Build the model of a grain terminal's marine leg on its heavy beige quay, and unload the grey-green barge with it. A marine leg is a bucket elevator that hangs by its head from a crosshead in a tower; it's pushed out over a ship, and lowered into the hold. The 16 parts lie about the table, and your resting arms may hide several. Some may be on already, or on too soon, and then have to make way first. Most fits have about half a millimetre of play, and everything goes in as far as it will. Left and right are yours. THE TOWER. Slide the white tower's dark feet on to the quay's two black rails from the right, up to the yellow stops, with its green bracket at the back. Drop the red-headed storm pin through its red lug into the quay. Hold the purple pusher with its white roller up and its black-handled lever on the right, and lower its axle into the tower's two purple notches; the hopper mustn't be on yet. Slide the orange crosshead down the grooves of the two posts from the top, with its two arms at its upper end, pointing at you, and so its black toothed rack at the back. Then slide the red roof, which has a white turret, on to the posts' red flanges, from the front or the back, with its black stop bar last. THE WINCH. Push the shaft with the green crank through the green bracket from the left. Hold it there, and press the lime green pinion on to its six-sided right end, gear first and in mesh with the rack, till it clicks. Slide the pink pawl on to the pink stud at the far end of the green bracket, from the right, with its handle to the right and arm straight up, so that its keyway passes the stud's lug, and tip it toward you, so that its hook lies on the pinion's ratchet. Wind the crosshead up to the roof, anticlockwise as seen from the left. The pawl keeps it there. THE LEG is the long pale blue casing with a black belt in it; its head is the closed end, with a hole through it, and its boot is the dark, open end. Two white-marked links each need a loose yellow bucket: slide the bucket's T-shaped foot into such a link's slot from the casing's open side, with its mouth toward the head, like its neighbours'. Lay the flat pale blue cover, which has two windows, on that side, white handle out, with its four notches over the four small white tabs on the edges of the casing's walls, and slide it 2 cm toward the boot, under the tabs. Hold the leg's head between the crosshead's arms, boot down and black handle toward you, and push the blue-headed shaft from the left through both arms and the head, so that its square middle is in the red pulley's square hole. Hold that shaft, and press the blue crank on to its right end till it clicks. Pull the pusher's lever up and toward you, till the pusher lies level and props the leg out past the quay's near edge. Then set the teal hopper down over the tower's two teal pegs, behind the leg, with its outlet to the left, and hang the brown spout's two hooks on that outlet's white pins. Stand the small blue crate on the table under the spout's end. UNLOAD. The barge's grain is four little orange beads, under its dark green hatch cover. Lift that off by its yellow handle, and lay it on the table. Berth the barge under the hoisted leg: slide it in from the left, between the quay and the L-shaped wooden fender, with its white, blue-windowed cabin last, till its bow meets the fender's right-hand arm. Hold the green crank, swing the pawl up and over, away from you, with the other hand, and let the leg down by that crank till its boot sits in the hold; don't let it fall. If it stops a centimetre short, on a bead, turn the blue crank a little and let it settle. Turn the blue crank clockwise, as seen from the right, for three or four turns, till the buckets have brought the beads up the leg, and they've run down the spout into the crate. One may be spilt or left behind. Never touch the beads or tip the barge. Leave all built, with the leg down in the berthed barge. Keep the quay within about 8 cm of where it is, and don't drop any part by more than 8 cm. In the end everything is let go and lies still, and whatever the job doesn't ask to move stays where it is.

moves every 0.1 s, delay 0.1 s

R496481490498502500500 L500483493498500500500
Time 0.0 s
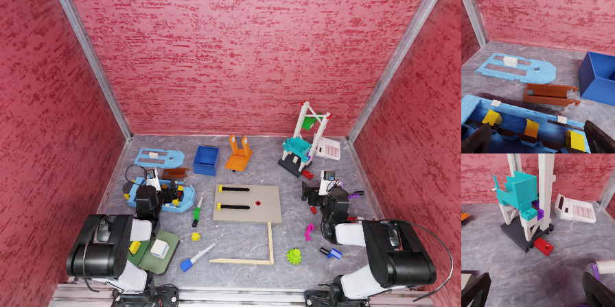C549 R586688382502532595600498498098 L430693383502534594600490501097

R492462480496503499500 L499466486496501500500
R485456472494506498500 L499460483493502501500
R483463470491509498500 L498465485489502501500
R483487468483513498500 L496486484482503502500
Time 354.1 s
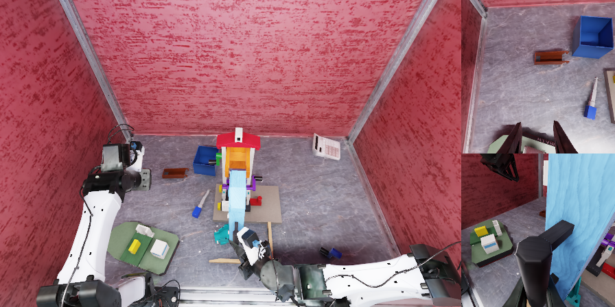C549 R503663315435523572574497567018 L425659366506580560600498492034

R499502499 L502511484491500499500
R499502499 L501508488493500499500
R500502499 L500505492496500500500
R500502499 L500502496
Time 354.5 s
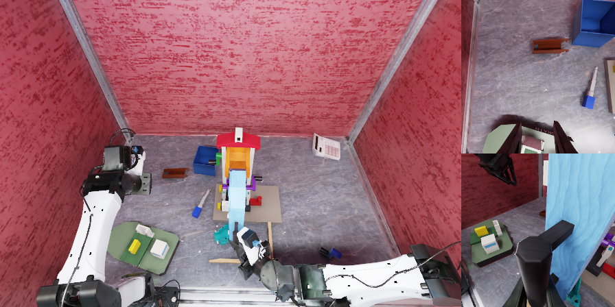C549 R503663315435523572574497567018 L426661363507583555600497492034

hold
hold
hold
hold
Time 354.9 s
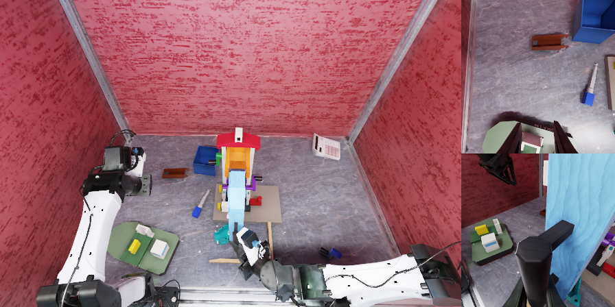C549 R503663315435524572573496568018 L426662362507585553600496492034

hold
R500500502
R499499504
R499499505501500501490
R499498506
R498498505502500502490
R497496505502500503490
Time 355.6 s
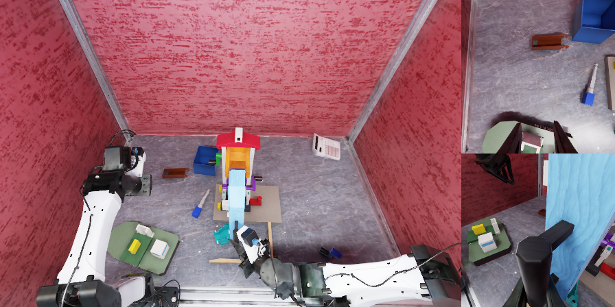C549 R503664317435525572574495567018 L426662362507585553600496492034

R496495506502500503490
R496495507501500503490
R496496508
R496497508
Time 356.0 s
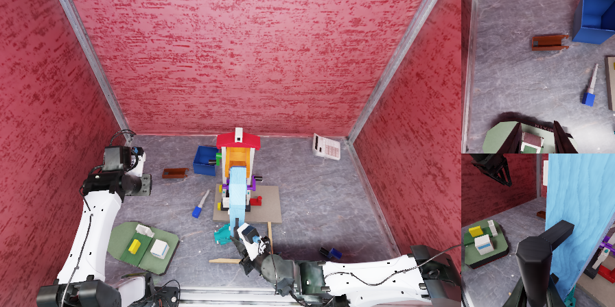C549 R504663319436523573574495567018 L426662362507584553600496492034

R495498508
R495497509
R495497507
R495497507501499503490
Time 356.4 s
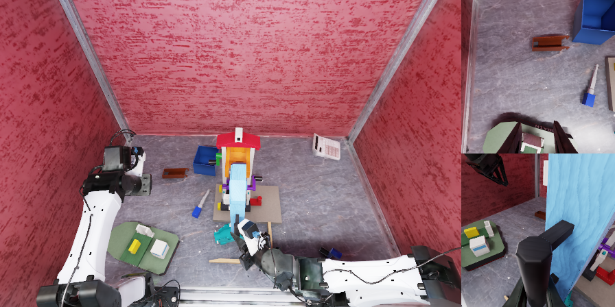C549 R504664322436524573575495566018 L426662362507584553600497492034

R494497507501499503490
R495497507501499503490
R495497507500499503490
R495496507500498503490
